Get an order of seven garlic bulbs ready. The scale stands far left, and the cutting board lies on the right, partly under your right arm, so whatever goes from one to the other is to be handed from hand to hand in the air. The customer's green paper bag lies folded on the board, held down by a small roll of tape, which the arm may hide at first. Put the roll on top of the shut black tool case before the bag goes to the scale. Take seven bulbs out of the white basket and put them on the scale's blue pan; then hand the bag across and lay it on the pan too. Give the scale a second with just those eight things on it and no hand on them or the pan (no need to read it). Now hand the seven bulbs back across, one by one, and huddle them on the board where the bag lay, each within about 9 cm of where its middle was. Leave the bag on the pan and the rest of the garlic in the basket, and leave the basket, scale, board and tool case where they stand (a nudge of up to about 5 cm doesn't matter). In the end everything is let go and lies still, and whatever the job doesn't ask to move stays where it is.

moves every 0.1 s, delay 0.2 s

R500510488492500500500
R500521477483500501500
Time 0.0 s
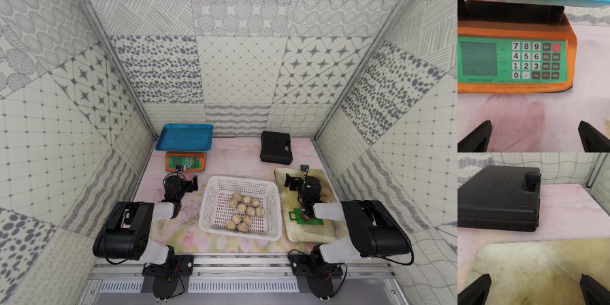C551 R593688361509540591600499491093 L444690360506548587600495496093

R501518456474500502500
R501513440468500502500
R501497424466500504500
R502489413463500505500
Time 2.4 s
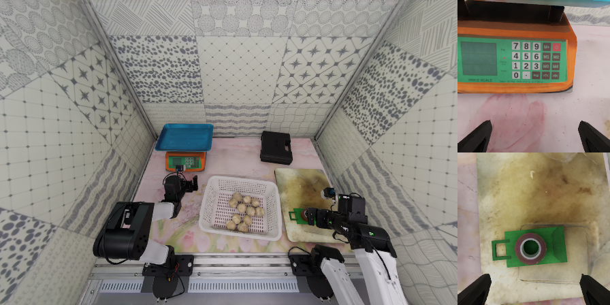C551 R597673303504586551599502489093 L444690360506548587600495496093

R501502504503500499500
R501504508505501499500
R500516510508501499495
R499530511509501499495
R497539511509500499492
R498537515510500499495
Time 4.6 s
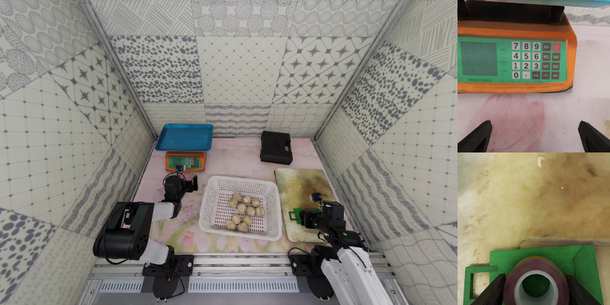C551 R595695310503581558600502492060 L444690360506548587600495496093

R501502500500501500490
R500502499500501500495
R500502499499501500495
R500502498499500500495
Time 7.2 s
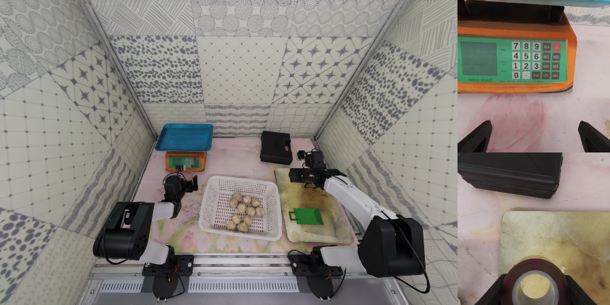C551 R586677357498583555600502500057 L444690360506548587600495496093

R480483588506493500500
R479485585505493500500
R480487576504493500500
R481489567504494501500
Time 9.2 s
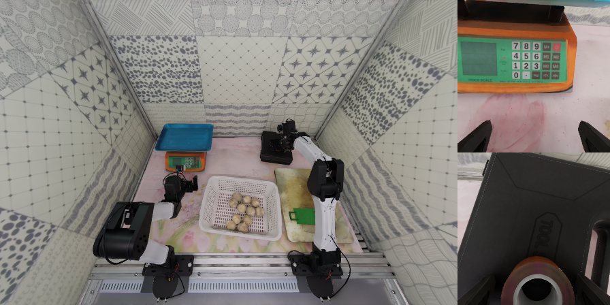C551 R577686411494584554600501508085 L444690360506548587600495496093

R499497502
R500498501
hold
hold
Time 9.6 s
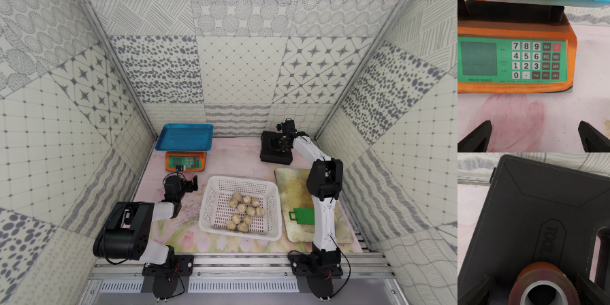C551 R576685412493583556600502509085 L444690360506548587600495496093

hold
R501496495498500500500 L503505493495505502500
R502492490497500500500 L506509486489509505500
R504477482497504501500 L511499478485518508500
R506462475497507502500 L513485474485524510500
R512455462497517505500 L517461473487531512500
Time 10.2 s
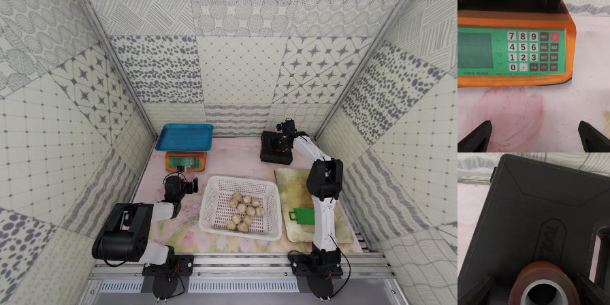C551 R576685412493583555600502509085 L445692357508554584600497492093

R517450451498527508500 L521450468487536513500
R524461432494538511500 L532453462487538515495
R528475420491545512500 L540461456488539516495
R531489410487549513500 L552483449487537516492
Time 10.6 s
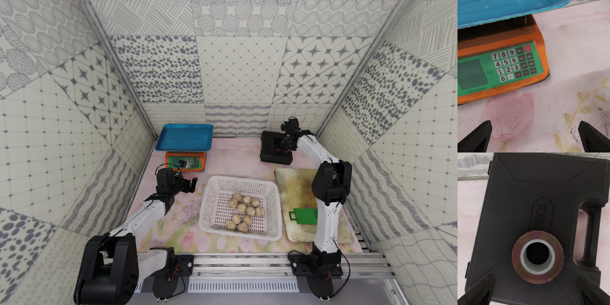C551 R577679404495585552600506500085 L448679354520560578596506471093

R533495405485550512500 L560496446487535516494
R534495403485549511500 L564505444487534516492
R535494402485549511500 L560506447489532516494
R536493401484549510505 L557503452492530516492
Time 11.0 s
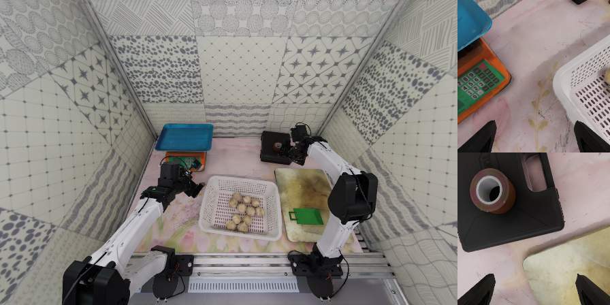C551 R583674376504591540588516455085 L467667341538571560573516434083

R534494401483548510505 L555503456493528515495
R531496400482546510500 L547504463493524513494
R527498398482544511500 L539503470495520510500
R525498401482541511500 L526500481497513507500
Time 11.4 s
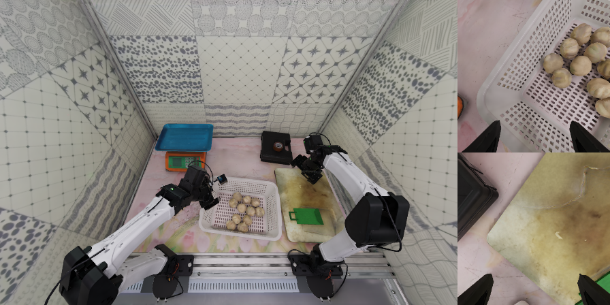C551 R592672353508596527562516423089 L486668327545580540546518413075

R522498405483538510500 L519497489499509504500
R519498419486531508500 L510495495500505502500
R515500430487526507500 L504495499
R509500448490518505500 L501495500
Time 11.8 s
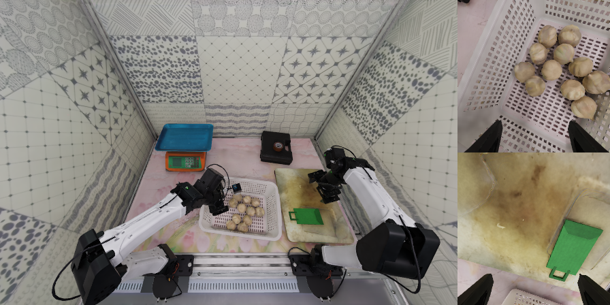C551 R603670325505599511519510402089 L498670318545585528527517405071

R506501461492512503500 L501495500
R501501472494507502500 L501495500
R499501478495505502500 L501495501
R497501480495503501500 L501496501
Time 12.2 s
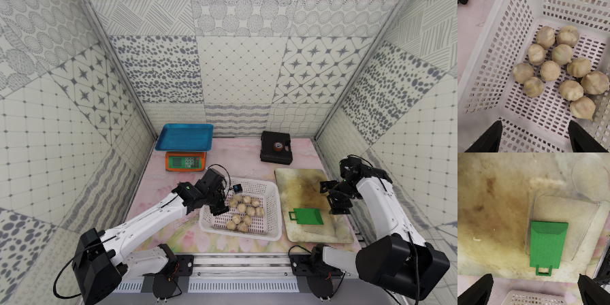C551 R608670315502600505501505400089 L499670318545585527526517405071

R497501481495503501500
R497501481495502501500
R497501482495502501500
R497500484496502500500
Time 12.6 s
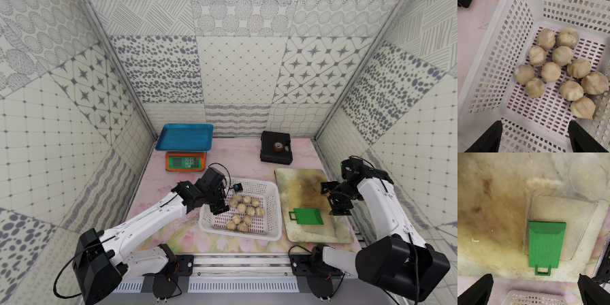C551 R608670314501600505500505400089 L499668319545585528525518405071

R499500489497502500500
R500500494
R501501498
hold
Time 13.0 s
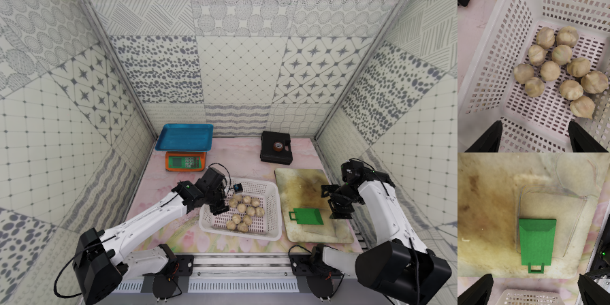C551 R607670310500600502498502400089 L499669318544585527525517405071

hold
hold
L500505503500498503500
L500510506500496506500
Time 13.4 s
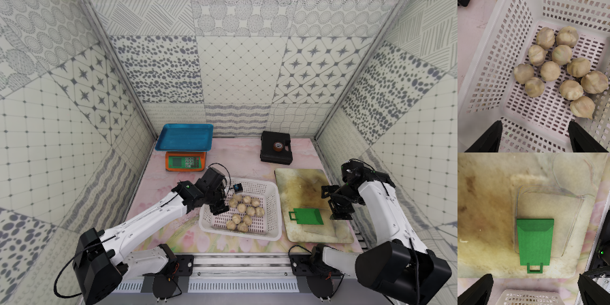C551 R607670309501600501498501400089 L499668318544585527525517405071

L504523511499495511500
L507534515498493515500
L514547519498494515500
L520554522499494513500
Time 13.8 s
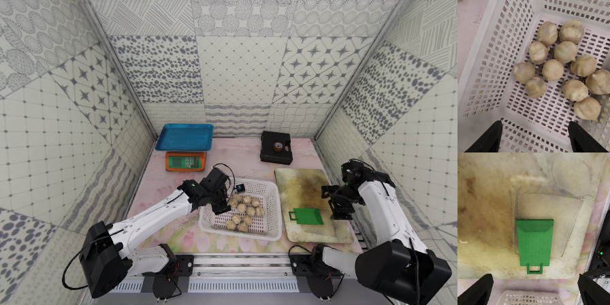C551 R607670309501600501498501400089 L500673320538589527524518405071

L519551520501496507500
L517544517502497501500
L510530512502497498500
L503525506501497499500
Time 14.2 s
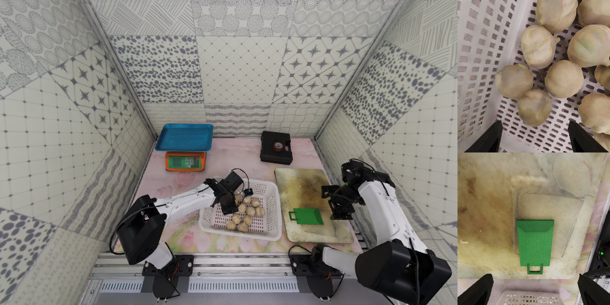C551 R607670309501600501498501400089 L506691324523595523523517404071

L498520501499497501500
L495516499498498502500
L495513498498498502495
L494512498498498501495
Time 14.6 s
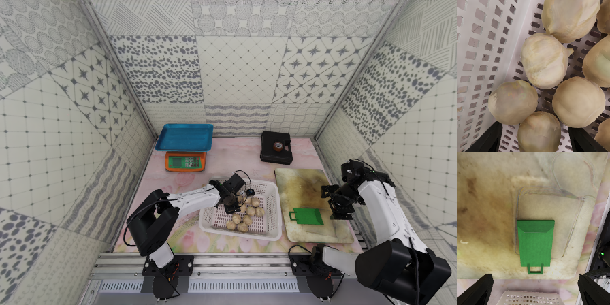C551 R607670310501600501498501400089 L508696327524594524523519404071

L494510498499498501490
L494510497498498501490
L495510496498498501490
L494511495497498502490
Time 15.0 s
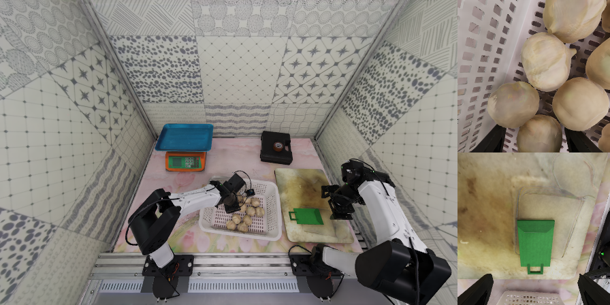C551 R607670310501600501498501400089 L508697327524594525523519405062

L494511494497498502490
L494511493497498501490
L495508494497499501490
L499502498499499500490
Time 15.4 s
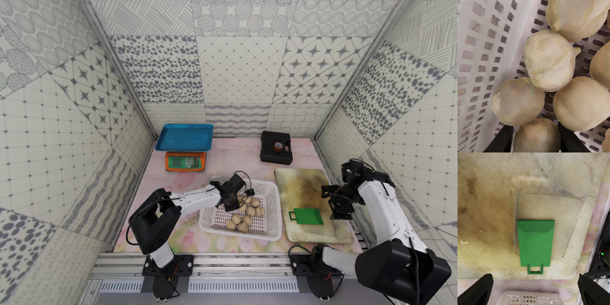C551 R607670310501600501498501400089 L508699327523594525524519405047

L501499500500500499490
L501499500500500499495
L501499500500500499495
L501499500500500499495
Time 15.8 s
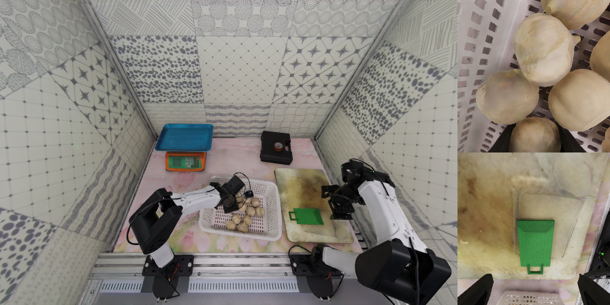C551 R607670310501600501498501400089 L507700326522595524524518405043

L501499500500500499505
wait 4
L497495496498500502500
L492491491496500504500
L488477488495500505500
L485462486494500506500
L487439490497500505500
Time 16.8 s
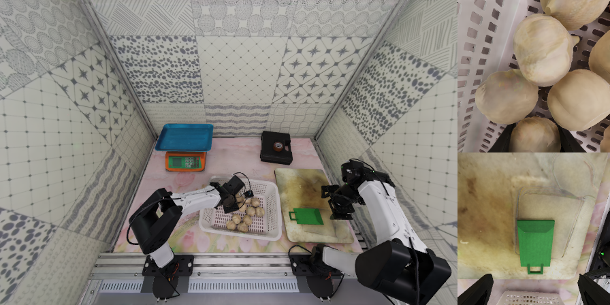C551 R607670310501600501498501400089 L506700325521595522524516404043

L493419496
L495414508504498499500
L493418515505496497500
L482436532508490494500
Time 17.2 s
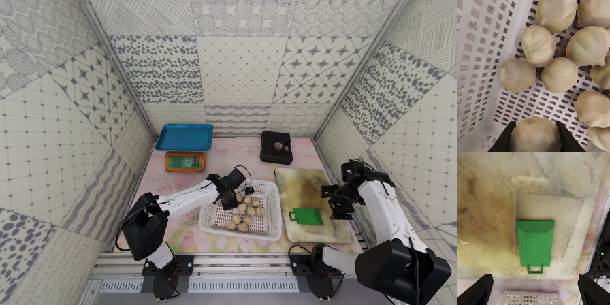C551 R607670310501600501498501400089 L506684324520596519524514404043

L473448547510484491500
L461460562512478488500
L458463571514475486500
L457463575516473484500
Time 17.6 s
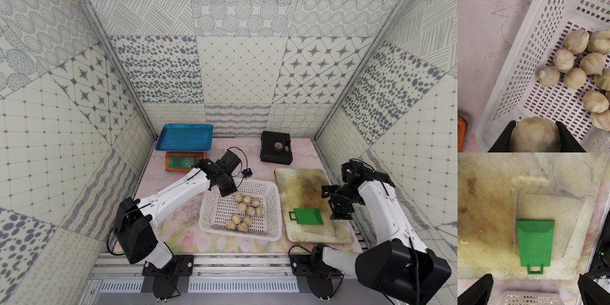C551 R607670310501600501498501400089 L502667335525593527536517408043

L458461577518473484500
L458462578518473484500
L458463580518473485500
L457470582516473485500
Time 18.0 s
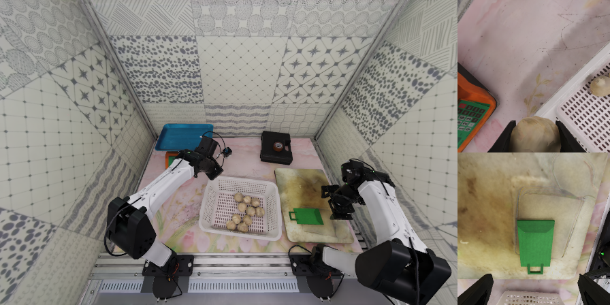C551 R607670310501600501498501400089 L485662356526586544564519426043

L455476581515473486500
L454478580515473486500
L452478579516473487500
L451478579516473488500
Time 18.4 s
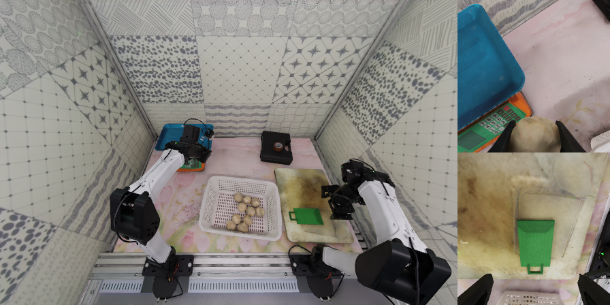C551 R607670310501600501498501400089 L472658376522578558583516446043

L450480578515473488500
L449482576514473489500
L448484573513474490500
L453485563512477493500
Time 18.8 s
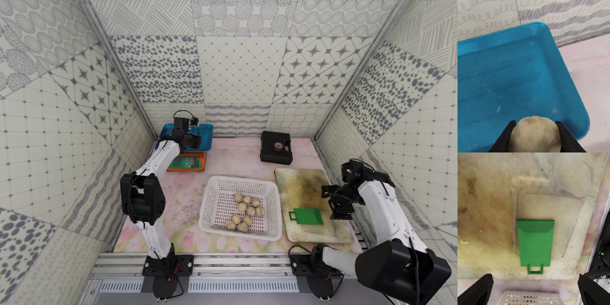C551 R607670310501600501498501400089 L455658401514570570597506475043

L459485554511481496500
L470484539510486499500
L479483529509491502500
L486484517507494503500
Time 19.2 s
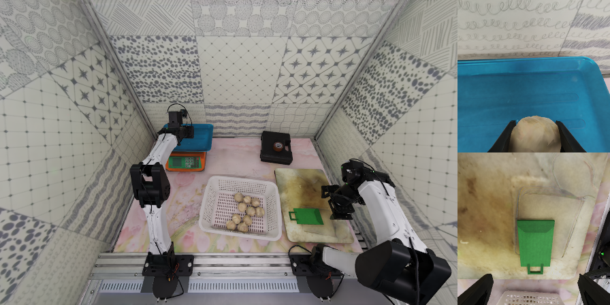C551 R607670310501600501498501400089 L442659420505564577600498494043

L489483512506495503500
L489485508505495503500
L489486507505495503500
L489488507504495503500
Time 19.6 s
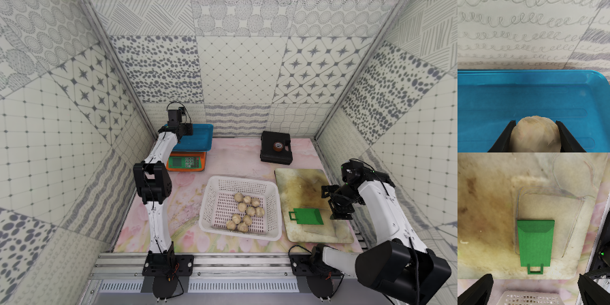C551 R607670310501600501498501400089 L440658424504562579600498497043

L490488507504496503500
L491489506504496503500
L493493504503497502500
L496497502
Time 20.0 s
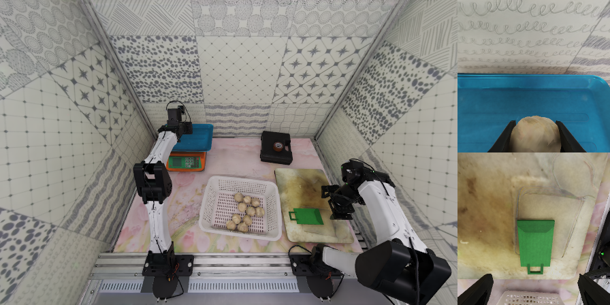C551 R607670310501600501498501400089 L439656425501560580600499500043

L499498502
hold
hold
hold
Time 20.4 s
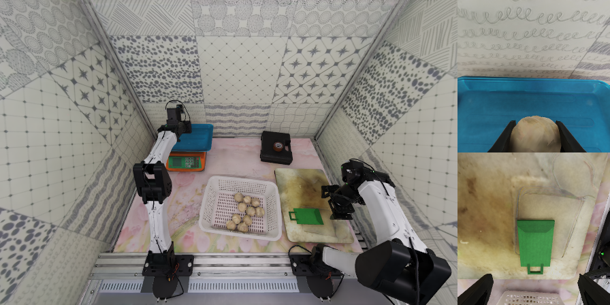C551 R607670310501600501498501400089 L437655426498559581600501502043

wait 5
L501501499
L499507501498501500500
L498514502496502500500
L493523508494501500500
L489531512492501500500
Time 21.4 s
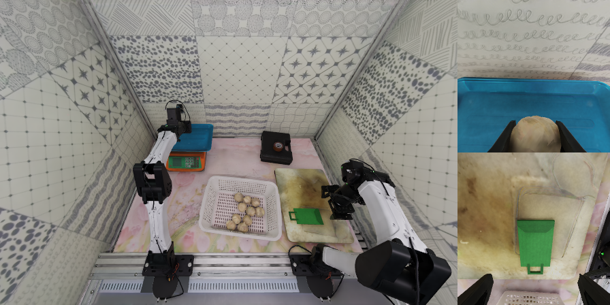C551 R607670310501600501498501400089 L437655426498558581600501502043

L490533508491501500500
L493533501490501500500
L498526496491502500500
L502517497494502500500
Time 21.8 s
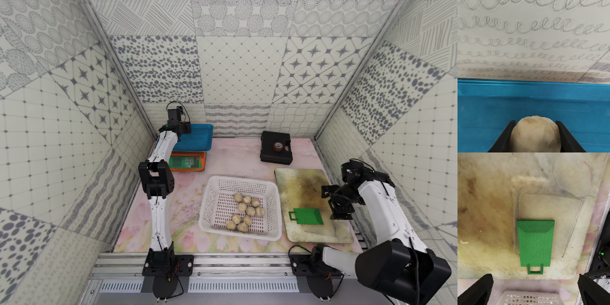C551 R607670310501600501498501400089 L435662431497560580600500503043

L502508497497502500500
L502505497497502501500
L502504497498502501518
L502505497498502500518
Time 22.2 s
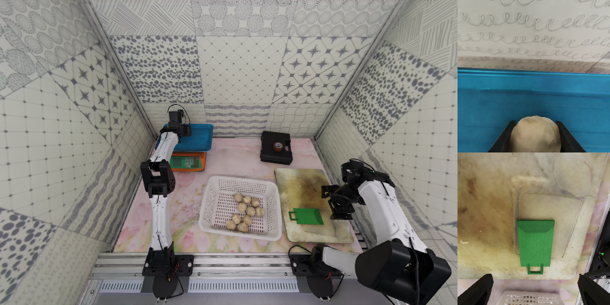C551 R607670310501600501498501400089 L434669431497565576600500504043

L502505496498502500512
L502505497498502500500
L502505496498502500500
L502506496497502500500
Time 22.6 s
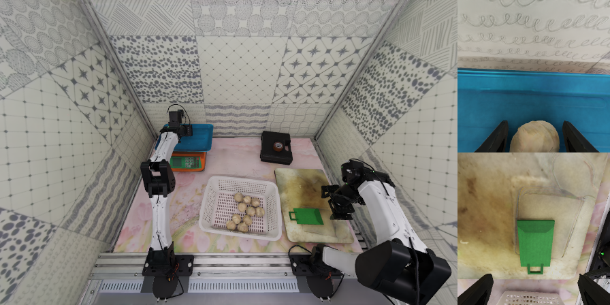C551 R607670310501600501498501400089 L434669431497565576600500503059

L502506496497502500500
L502505496497502501500
L501505496497501501500
L500505496
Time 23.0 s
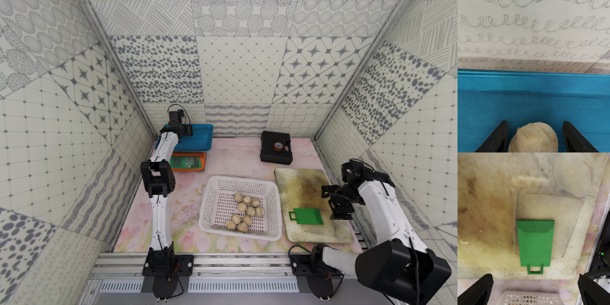C551 R607670310501600501498501400089 L434669431498565576600500503059

L500504497
L500503498
L500502499
hold
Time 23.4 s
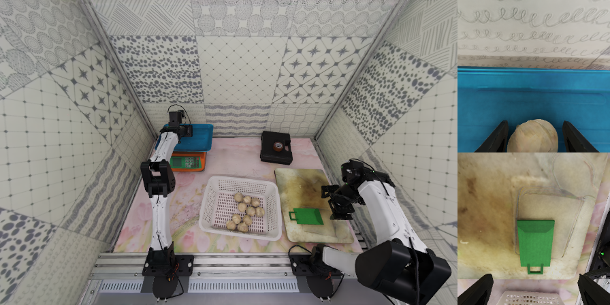C551 R607670310501600501498501400089 L434670430498566575600501502059

hold
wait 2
L500497495498500500500
L500495490496500500500
L501477484497500500500
